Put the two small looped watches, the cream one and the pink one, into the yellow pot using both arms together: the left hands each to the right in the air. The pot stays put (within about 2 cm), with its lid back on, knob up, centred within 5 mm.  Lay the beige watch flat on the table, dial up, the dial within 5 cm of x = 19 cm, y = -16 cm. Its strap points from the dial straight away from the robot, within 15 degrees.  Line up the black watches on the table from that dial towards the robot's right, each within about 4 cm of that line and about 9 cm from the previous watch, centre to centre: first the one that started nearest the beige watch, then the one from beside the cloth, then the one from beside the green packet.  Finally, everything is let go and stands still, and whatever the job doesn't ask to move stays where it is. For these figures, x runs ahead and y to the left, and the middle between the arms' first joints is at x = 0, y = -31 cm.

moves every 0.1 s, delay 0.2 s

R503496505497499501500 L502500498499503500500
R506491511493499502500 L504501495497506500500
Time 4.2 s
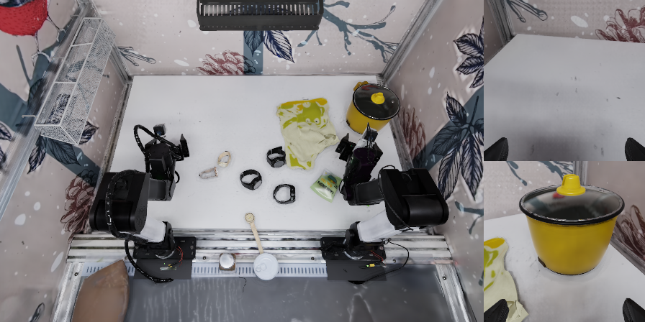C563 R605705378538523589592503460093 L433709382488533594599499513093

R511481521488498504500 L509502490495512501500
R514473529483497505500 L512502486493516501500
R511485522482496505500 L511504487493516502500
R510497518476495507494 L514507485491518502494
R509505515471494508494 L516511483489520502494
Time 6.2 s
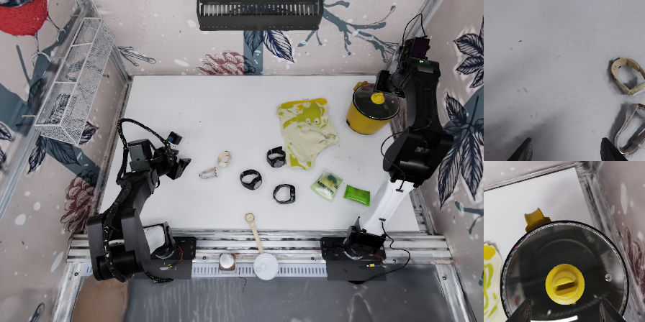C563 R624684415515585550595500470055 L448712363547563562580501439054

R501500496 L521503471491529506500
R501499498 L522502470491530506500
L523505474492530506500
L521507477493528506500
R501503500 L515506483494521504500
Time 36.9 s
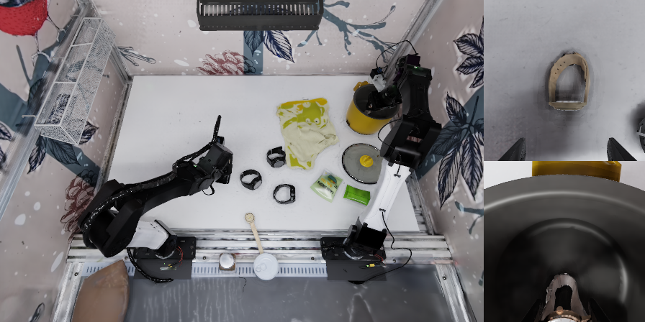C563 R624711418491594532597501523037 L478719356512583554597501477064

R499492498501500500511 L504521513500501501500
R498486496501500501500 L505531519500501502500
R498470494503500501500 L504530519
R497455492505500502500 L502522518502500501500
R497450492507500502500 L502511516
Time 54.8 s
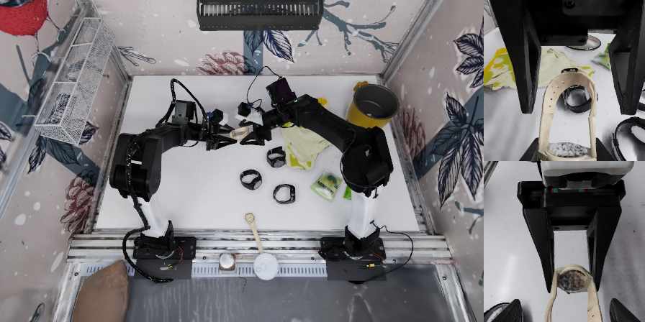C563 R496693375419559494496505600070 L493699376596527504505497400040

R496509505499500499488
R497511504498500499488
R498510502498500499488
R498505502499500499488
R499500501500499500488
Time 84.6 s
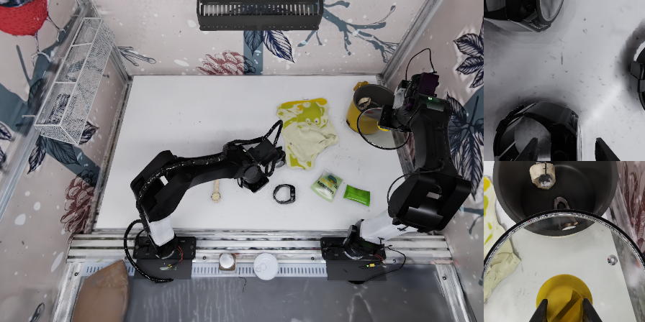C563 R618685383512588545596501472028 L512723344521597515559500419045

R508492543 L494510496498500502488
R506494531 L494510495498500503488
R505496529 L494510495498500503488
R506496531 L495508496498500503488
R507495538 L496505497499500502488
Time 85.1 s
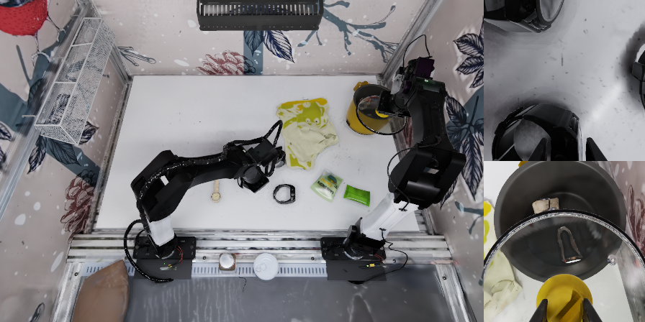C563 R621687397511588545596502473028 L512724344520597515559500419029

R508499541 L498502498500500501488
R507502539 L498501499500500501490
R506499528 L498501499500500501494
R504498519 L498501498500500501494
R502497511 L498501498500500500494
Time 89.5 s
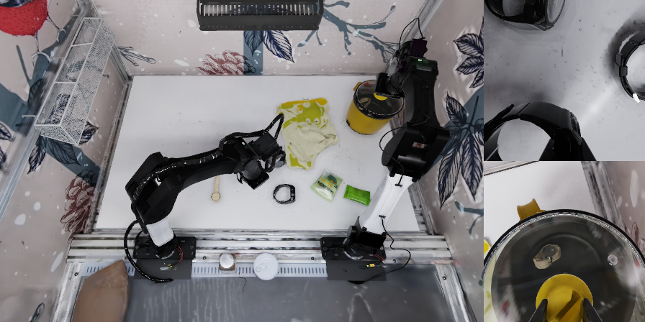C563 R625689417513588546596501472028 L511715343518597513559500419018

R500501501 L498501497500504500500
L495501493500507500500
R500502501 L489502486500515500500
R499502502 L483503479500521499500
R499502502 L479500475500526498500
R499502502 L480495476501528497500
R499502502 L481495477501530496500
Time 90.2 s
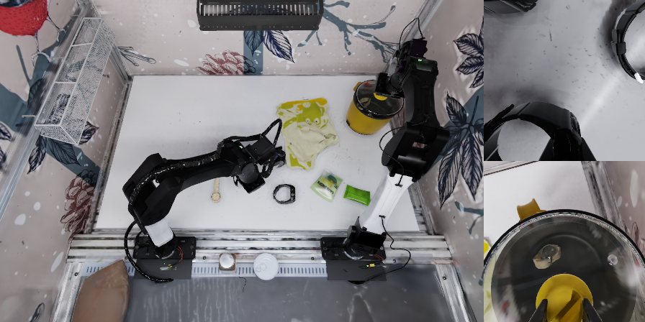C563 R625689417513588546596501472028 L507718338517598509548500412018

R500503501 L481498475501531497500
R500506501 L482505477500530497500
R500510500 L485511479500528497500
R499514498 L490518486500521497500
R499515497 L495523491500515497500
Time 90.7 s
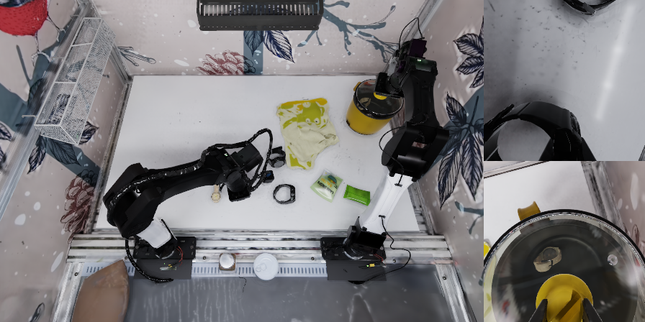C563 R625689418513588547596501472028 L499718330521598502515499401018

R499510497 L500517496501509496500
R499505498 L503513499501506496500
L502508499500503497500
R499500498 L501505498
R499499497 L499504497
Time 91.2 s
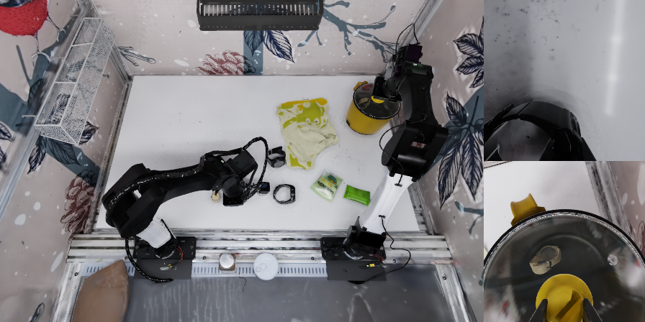C563 R625694418512588545596501472028 L497725328522598500500500400018

R499499497 L498504496
R499499497 L497504495497501500531
R499499497 L496504495497501500531
R499499497 L496504495497501500520
R499499497 L497503496
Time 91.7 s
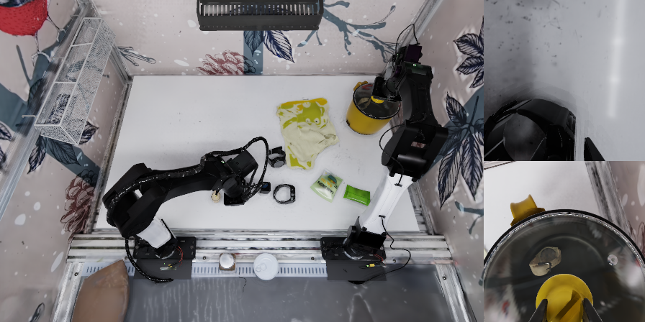C563 R625695418513588546596501472028 L498725328524597500499500400037

R499499497 L499501497
R499499497 L500500499
R499499497 L499493499
R499499497 L499486500
R499499497 L502471501500498500500
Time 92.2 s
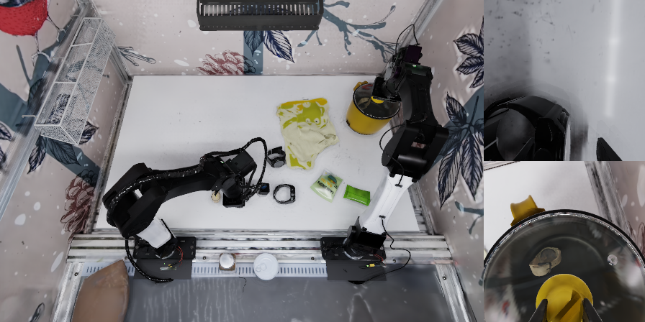C563 R625695418513588546596501472028 L497726327524597498499498400048

R499499497 L506456502501496499500
R499499497 L508457503502495498500
R499499497 L514465500502488499500
R500499497 L519477498500481501500
R499499497 L526483497500475502500
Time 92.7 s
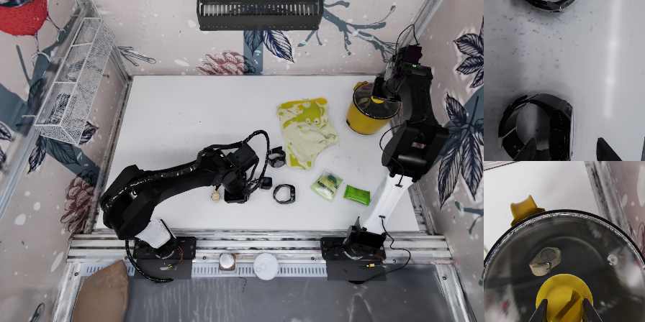C563 R625695418513588546596501472028 L499717328525597499501498400048

R500499498 L531486502501471502500
L532489504501468502500
L532489506502466501500
L532488506502465501500
L532487506503465501500
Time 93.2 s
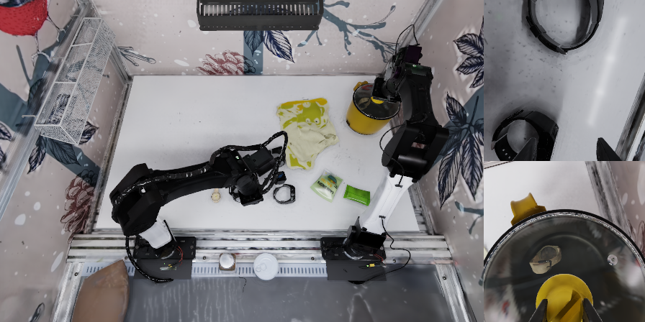C563 R625695418513588546596501472028 L510713326523597503526497403048

L532487506503465501500
L530488506503466501500
L529488505503465501500
L528488505503465502500
L529488504503465502500
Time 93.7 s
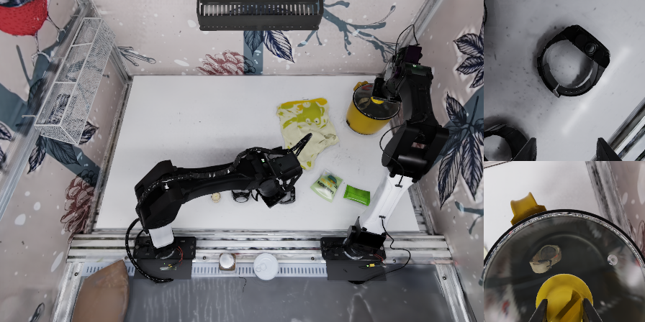C563 R625695418513588546596501472028 L525710326520597511558497419048

L528489504503466502500
L524491504503466502500
L519493504504468503500
L510495503504474504500
L503501504504477504500
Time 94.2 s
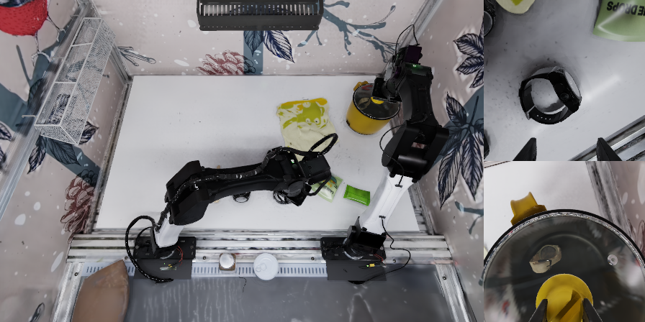C563 R625695417512588546596501472028 L540707327515597517584496445048

L497506505504480504500
L497507506504481503500
L499507506504484502500
L501503506505487501500
L501502506505489501500
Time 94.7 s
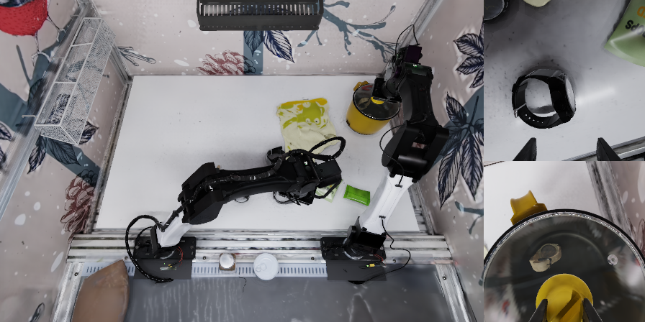C563 R625695417512588545596501472028 L542710328508598519594499467048

L501502506505490501500
L501503507505490501500
L500502506505491501500
L500499506506493501500
L501497506506495501500
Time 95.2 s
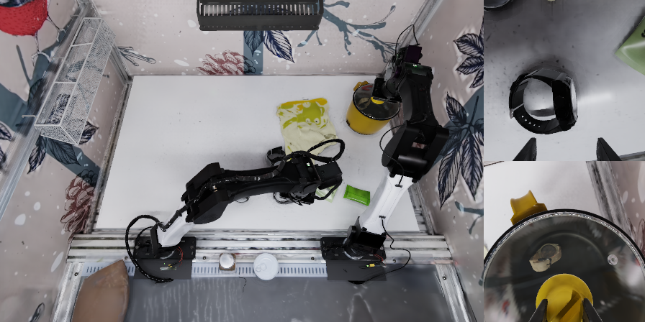C563 R625695417512588545596501472028 L542713328505598519597499477048

L501496506506497501500
L501496505505498501500
L501496505505498501500
L500497504504498501500
L499498502503499502500
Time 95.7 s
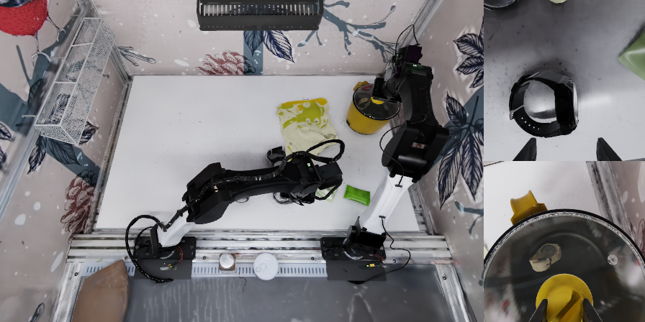C563 R625695417512588545596501472028 L542713329505598521598499481048

hold
hold
hold
hold
hold
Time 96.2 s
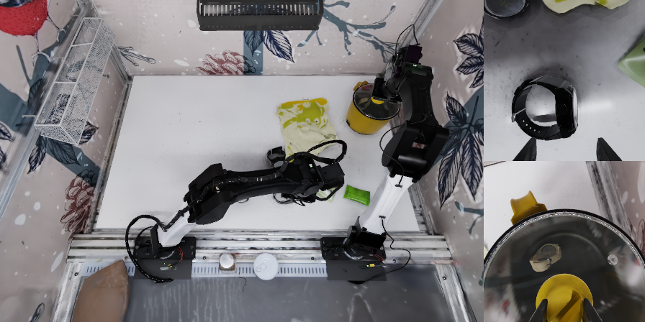C563 R625694417512588545596501472028 L542712330503597525598501482048

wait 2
L501504500499498499500
R500501501 L501509500499495499500
L502519503499494499500
R500502501 L502530505499493499500
R500502500500500499528 L501536507499494500500
R500502500499500500528 L501536507499496500500
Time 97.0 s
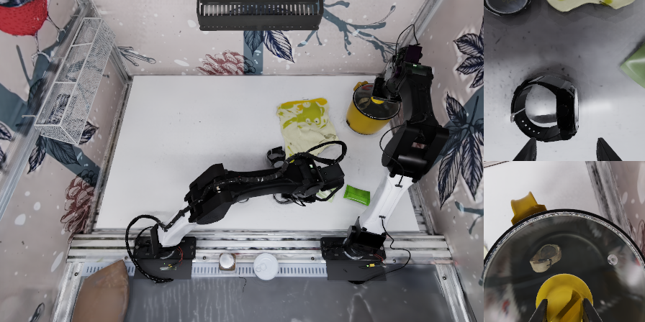C563 R625694417512588546596501472028 L543714330502597525599501485048

R499504498498500500517 L502527507
R499506495497500500500 L501518508
R497503488496500501500 L500510507500498498494
R496495484495500501500 L499507506500499498494
R494482477495500501500 L498507504500499499488
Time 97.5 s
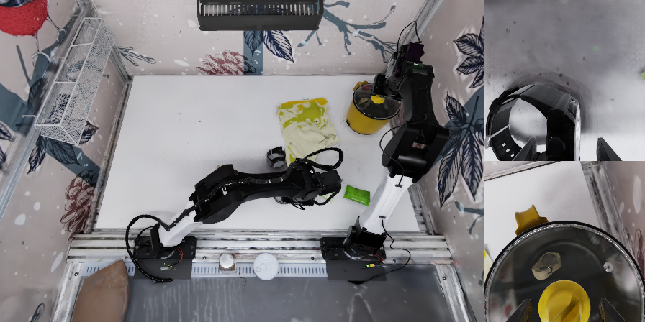C563 R625692419513586549596501472055 L543724331501597524599502488047

R493471471496500501500 L497506504500499500488
R492461470 L497504504500499500488
R493468475 L497504504499499500488
R494472477497500500500 L497504503499499500488
R494480476495500501500 L498503502500499500488
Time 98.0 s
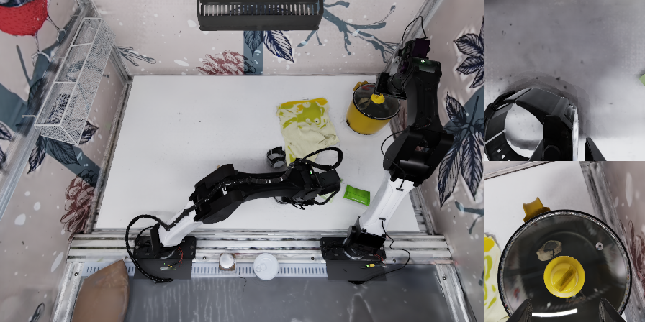C563 R624682414513586549596501472055 L543725331502597525599501488027

R495490479494500501500 L499502500500500500489
R495496483494500501500 L499501499499500500490
R497501488495500501500 L499501499499500500494
R498503491496500501500 L499492499499500500494
R498504493496500500500 L499485499500500500494
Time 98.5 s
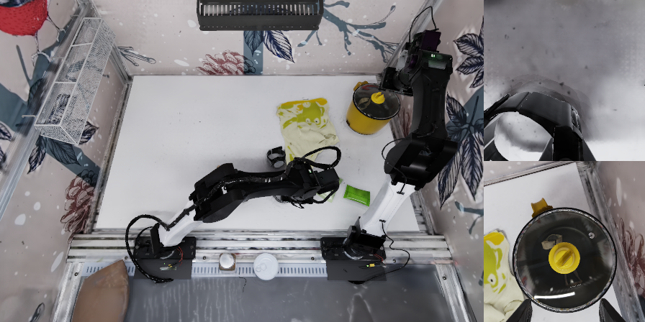C563 R623674409513586549596501472055 L543726332502597525599501489018

R498504493496500500500 L499481499499500500504
R498503494497500500500 L499476499
R499502497 L501473500
L503473500
L502474500
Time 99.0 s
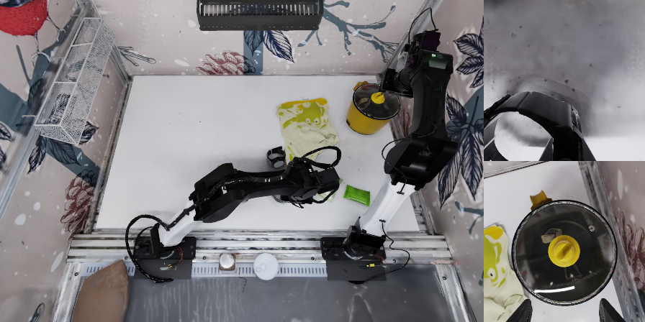C563 R622675407513588546596501472055 L542724332500597524599503489018

L502475500
L502474500
L503474500
L502476500
L503478500
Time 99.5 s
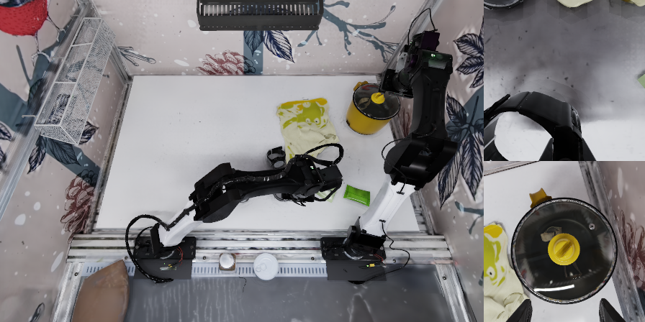C563 R622675407513588545596501472055 L542720332499597524599504489018

L502481500
L503481500501500497500
L503482500501500497500
L504482501501500496500
L504483501501500496500
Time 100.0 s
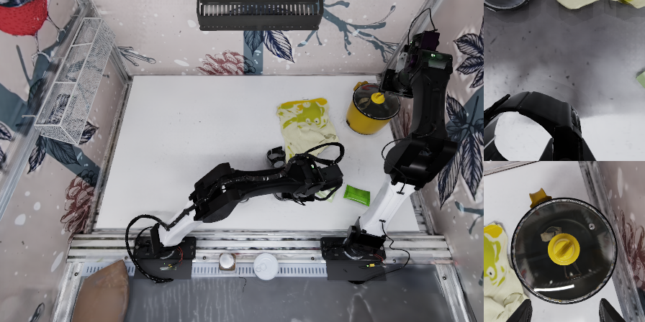C563 R622675407513588545596501472055 L542719332499597524599504489018

L503486500501500497500
L502489500
L501493500
L500497499
hold
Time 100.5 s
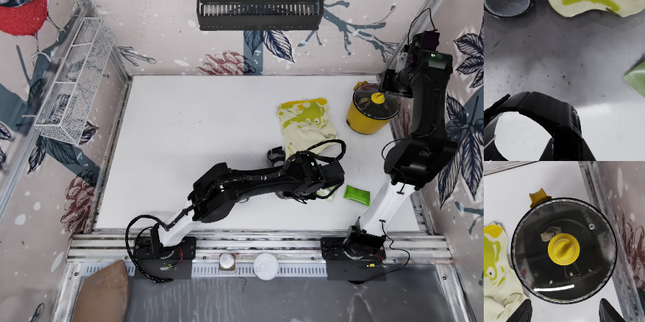C563 R622675407513588545596501472055 L543715332501597524599502489018

L500502499
L500502499
L500502499
L500502499
L500502499
L500502499
L500502500
L500502500
L500502500
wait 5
L500502500500504500500
L500502499500507500500
L500502498500515500500
L501500498500522500500
L503496498500526498500
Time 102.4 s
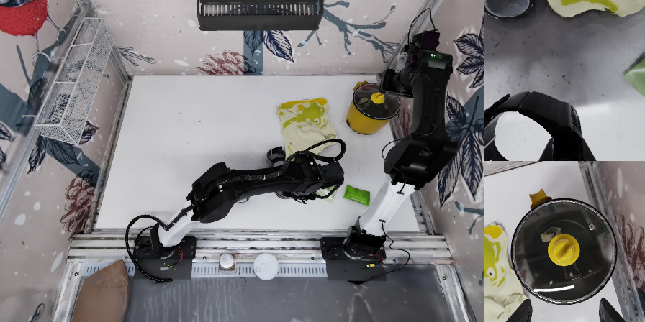C563 R622675407513588546596501472055 L543716332501597524599502487018

L505493499500529497500
L505493500500530497500
L506494501501531497500
L505495501501531497500
L505496501501530497500
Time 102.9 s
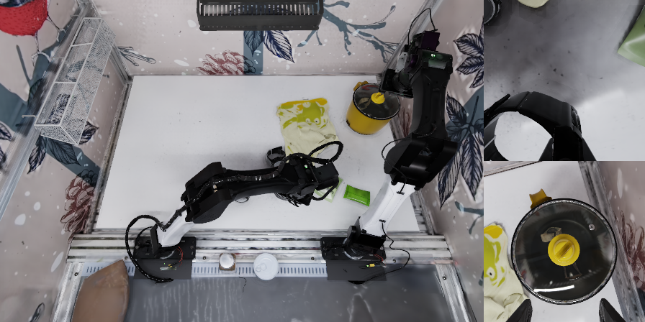C563 R622675407513588546596501472055 L542717330506598521591503458018

L506495501500531497500
L506495501500531496500
L506494501501531496500
L505495500501531496500
L506494500501532496500
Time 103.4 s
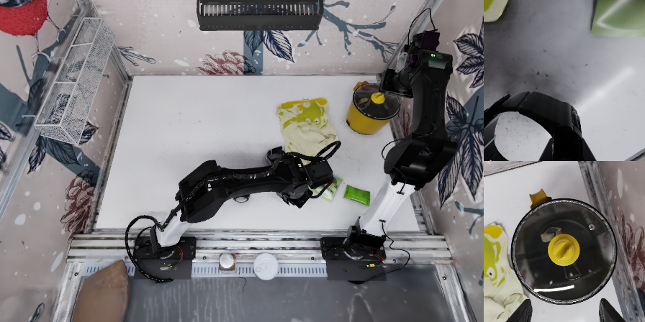C563 R622675407513588546596501472055 L541718329512598515571502430018

L506494500500532496500
L506494500500531496500
L505495499500531496500
L505495498500532496500
L505495498500532496500
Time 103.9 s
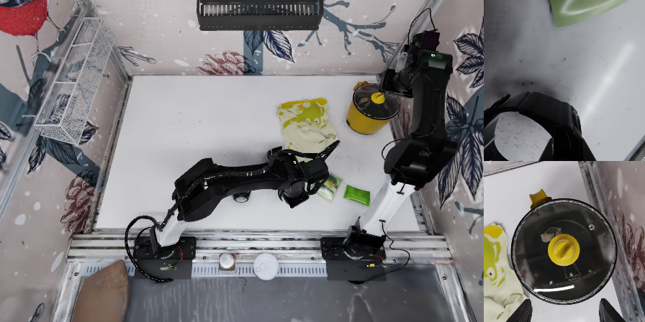C563 R622675407513588546596501472055 L541718328516598509543501410018

L505500499500530495500
L504506499500529495500
L504516499500522496500
L505523499500516496500
L507520500500510496500
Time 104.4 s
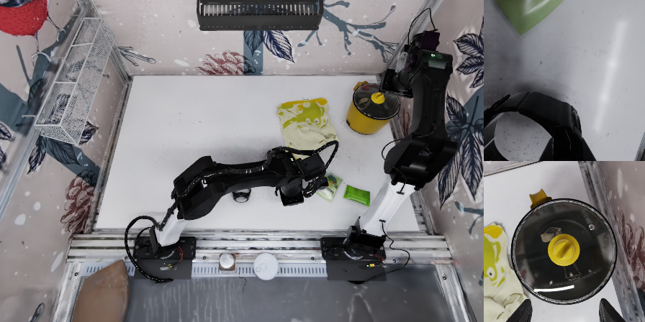C563 R622675407513588546596501472055 L540720327519598501511499401018

L508517501500506496500
L508511502499504496500
L507510502499503497500
L505509501498503498500
L504509501498502499500
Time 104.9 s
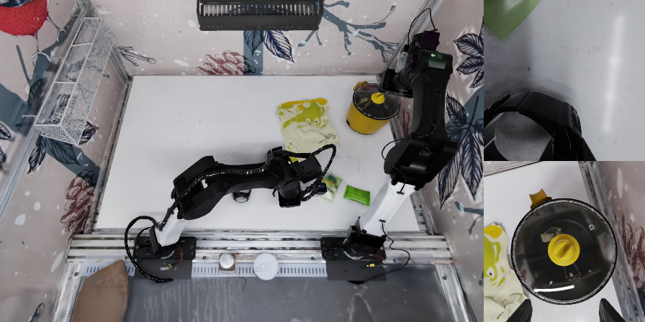C563 R622675407513588546596501472055 L540724327521598501501500400018

L503509501498502499531
L503510501498502499531
L502509501498501499520
L501508500
L500505499
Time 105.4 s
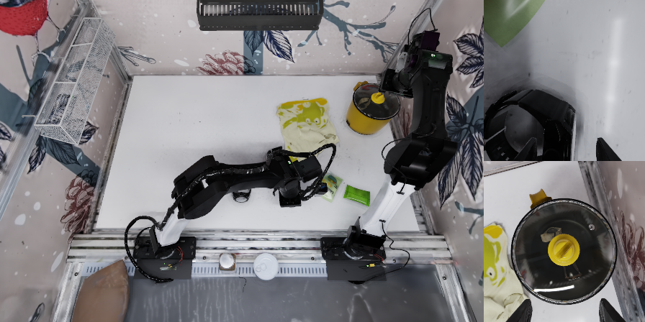C563 R622675407513588546596501472055 L541724327523597500500500400047

L500502499
L499493499
L499484499
L496465507500499501500
L494445515501497500500
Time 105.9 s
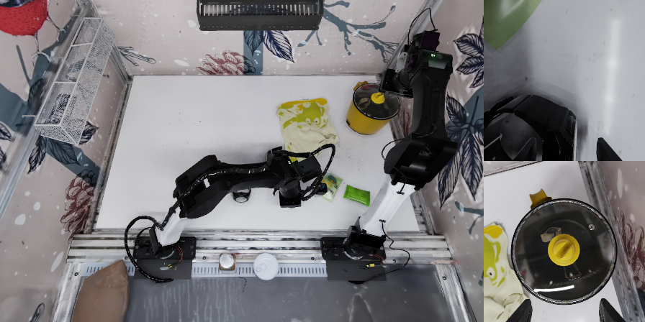C563 R622675407513588546596501472055 L542726327523597498499498400048

L490444527501495499500
L483453533501494499500
L476462534500493500500
L480468525500495500500
L484469526501495499500
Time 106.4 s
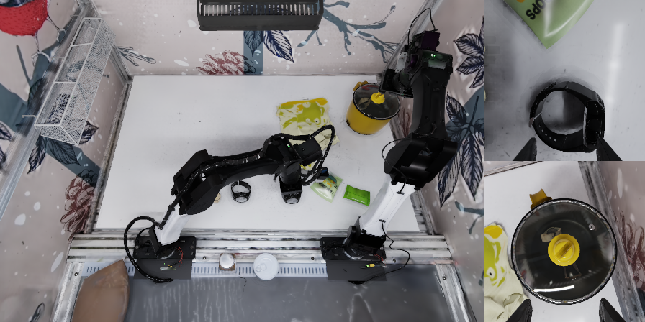C563 R622675407513588546596501472055 L540715337523597499505498400048

L485472529502496498500
L484474535501495498500
L485480530501495499500
L487489528501495500500
L490500522500496501500
